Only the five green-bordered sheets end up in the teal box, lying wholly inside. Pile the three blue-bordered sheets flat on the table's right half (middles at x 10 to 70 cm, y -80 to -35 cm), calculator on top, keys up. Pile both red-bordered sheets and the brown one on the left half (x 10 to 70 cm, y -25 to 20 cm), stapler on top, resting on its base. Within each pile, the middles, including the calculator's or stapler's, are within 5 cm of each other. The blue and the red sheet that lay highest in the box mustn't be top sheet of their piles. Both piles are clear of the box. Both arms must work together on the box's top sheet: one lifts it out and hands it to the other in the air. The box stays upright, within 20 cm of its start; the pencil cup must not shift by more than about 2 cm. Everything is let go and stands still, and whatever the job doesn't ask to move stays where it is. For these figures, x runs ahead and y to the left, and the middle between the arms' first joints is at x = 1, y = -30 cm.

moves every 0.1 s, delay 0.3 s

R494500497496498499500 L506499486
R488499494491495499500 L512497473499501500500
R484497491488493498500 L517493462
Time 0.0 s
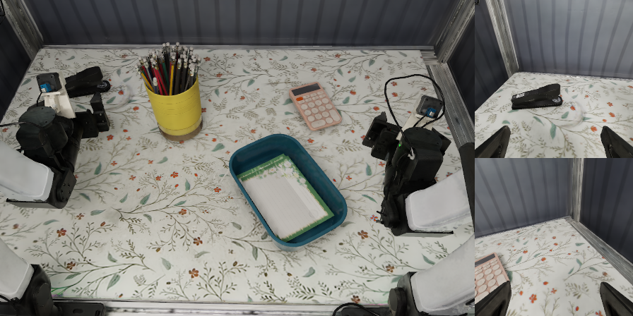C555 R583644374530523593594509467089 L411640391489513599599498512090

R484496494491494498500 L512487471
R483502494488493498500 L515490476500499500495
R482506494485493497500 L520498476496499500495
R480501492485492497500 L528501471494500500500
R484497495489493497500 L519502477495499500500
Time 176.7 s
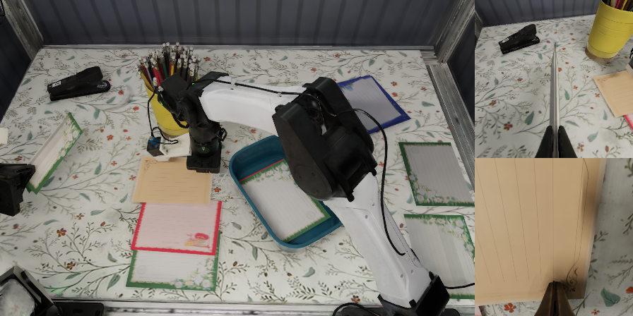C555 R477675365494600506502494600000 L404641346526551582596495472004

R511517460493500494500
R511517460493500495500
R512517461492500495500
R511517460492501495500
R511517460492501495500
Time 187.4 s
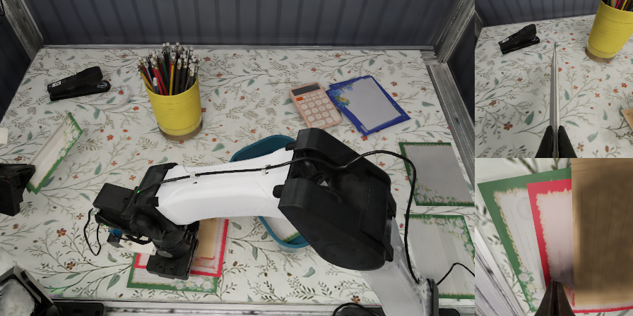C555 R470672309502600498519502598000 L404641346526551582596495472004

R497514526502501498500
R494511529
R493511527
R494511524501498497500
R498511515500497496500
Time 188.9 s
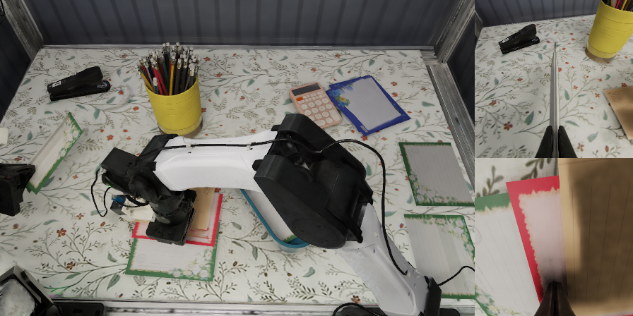C555 R466675327502600501522499598000 L404641346526551582596495472004

R503512501499498496500
R502512500499498496500
R502512500499498496500
R502512500499499496500
R503511500499499497500
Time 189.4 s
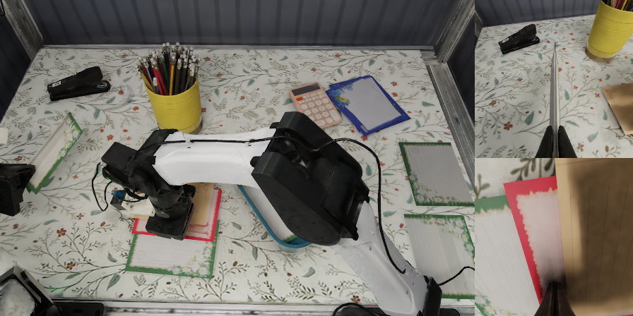C555 R466675329502600501522499598000 L404641346526551582596495472004

R504511499499499497500
R504511499
R504510499
R504510499
R504510499
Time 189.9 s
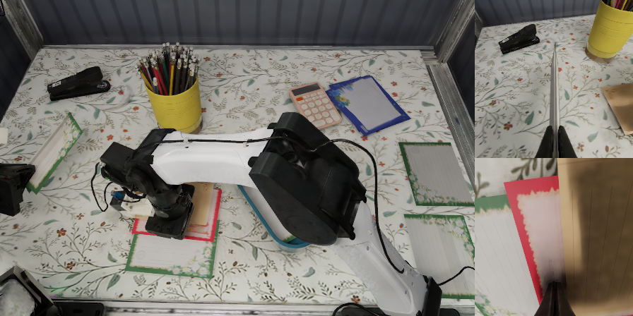C555 R466675329503600500520499598000 L404641346526551582596495472004

R504510499
R504510499
R504510499
R504510499
R504510499
R503507499
R502505499500500499500
R501499500
R500494501500500500500
R500490501500500500514
R499486501501500501510
R497488486501495500537
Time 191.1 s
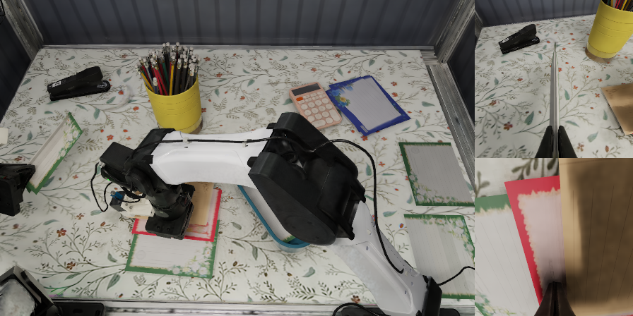C555 R466675329504600500520499598000 L404641346526551582596495472004

R494490471500489499528
R494490472500489500516
R495493475499491501500
R498495486499496501500
R501498494
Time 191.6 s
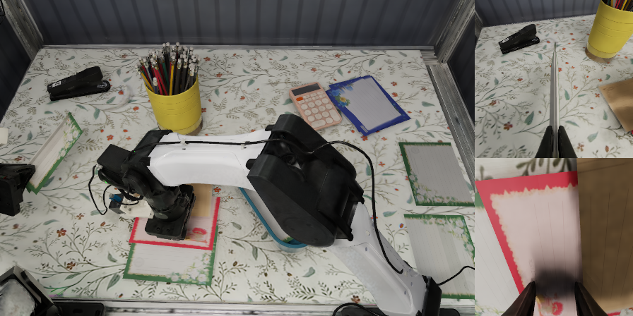C555 R466675327506600502515497599039 L404641346526551582596495472004

R501500495
R501501495
R503503495
R507510494498500498500
R511518493497500496500
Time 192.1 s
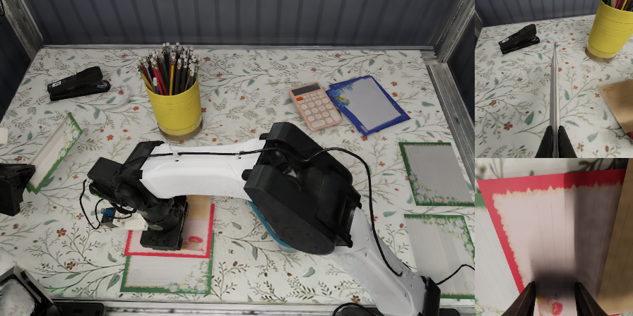C555 R464675323506600502510497599039 L404641346526551582596495472004

R511517497497500496510
R511517500497500496510
R510517501497500496518
R510517501496500496513
R510517501496499495519
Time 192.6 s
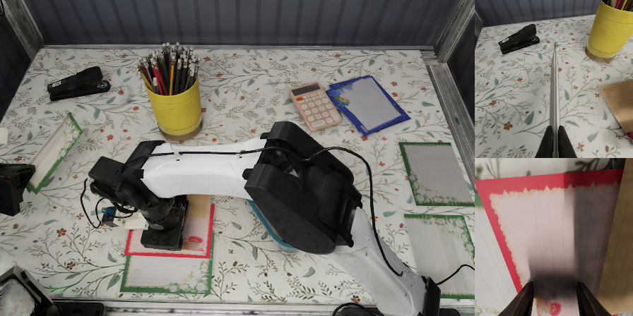C555 R464675324505600502510497599046 L404641346526551582596495472004

R509517501496499495513
R509517501496499495517
R509517500496499495511
R509517499496499495511
R508517497497499495506
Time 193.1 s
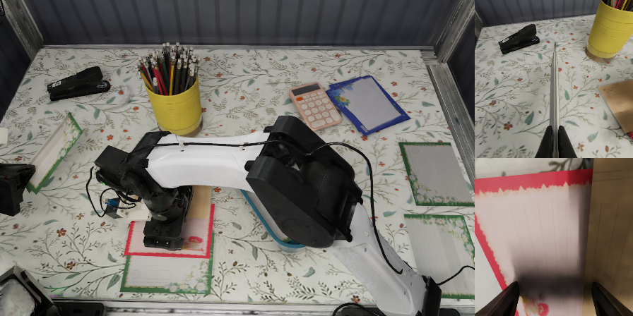C555 R465675328504600501511499599075 L404641346526551582596495472004

R509517496497500495500
R508517495497500495500
R508514494500499495500
R508511492502499495500
R513512485501499494500
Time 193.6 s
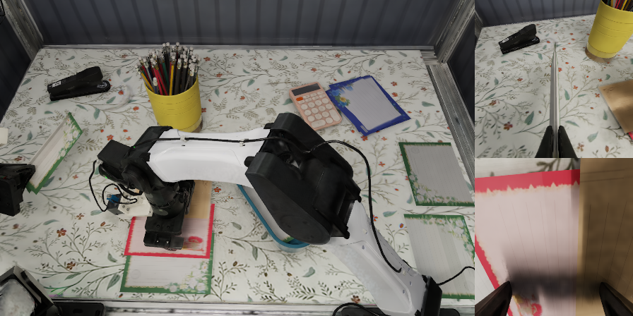C555 R465675329504600499510501599088 L404641346526551582596495472004

R519512479501499493500
R521512475500499493500
R522513472500499493500
R521513476499499493500
R520513479499500493500
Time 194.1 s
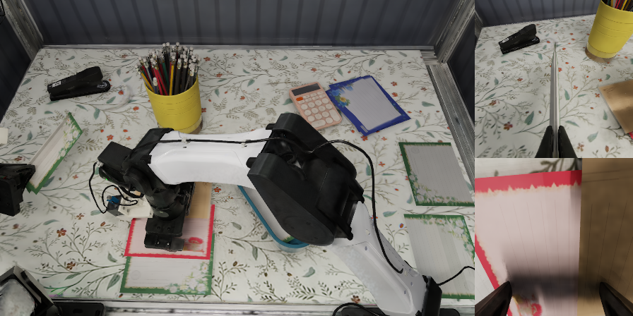C555 R465675328503600501510499600088 L404641346526551582596495472004

R518513484499500493500
R517513486499500493500
R512509490500500495500
R507505494501500497500
R506500494
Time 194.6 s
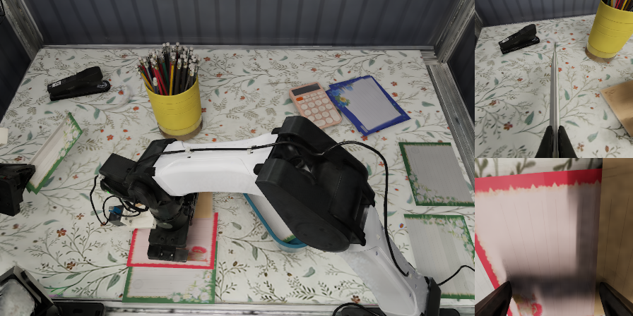C555 R467675324503600501509498600088 L404641346526551582596495472004

R505495493501500498500
R505490493500500498500
R505484493498500498500
R508470497498504498500
R508457502498507500500
R509452509498513502500
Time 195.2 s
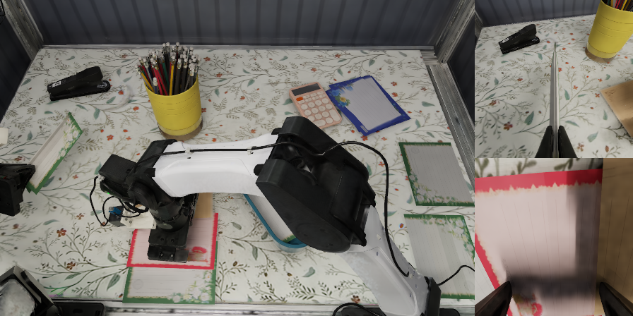C555 R467675324504600502509498600088 L404641346526551582596495472004

R512451513498518503500
R515451517498522504500
R515448517498524505500
R508454508499517506500
R502461501499511506500
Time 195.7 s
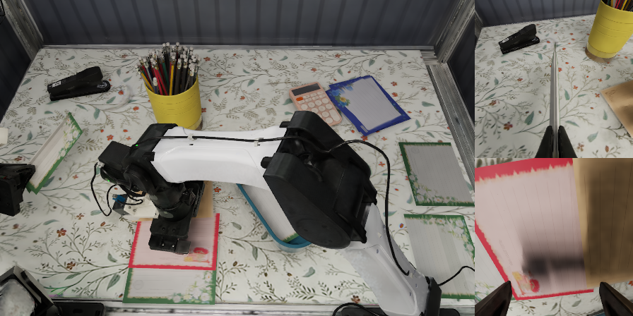C555 R471668327509600499519500598088 L404641346526551582596495472004

R499469496500506506500
R497473494500503506500
R496474495500502507500
R495474495500502507500
R495476496501502507500
